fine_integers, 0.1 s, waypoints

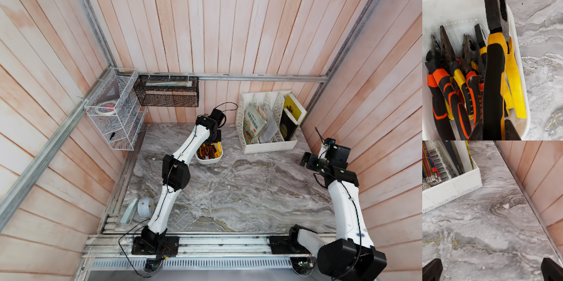R 303 -417 225, 68 -27 -68, -37 -93 0, 90. L 490 52 143, 39 -8 -92, -2 -100 8, 16. Camera -121 73 892, 63 -1 -78, -1 -100 1
30349,-41734,22526,27013,-5255,11775,8960,49021,5242,14303,29986,-37,6152,1630

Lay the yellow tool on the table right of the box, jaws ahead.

30288,-41781,22491,26954,-5239,11860,8960,49282,4516,13661,29700,-121,6062,0
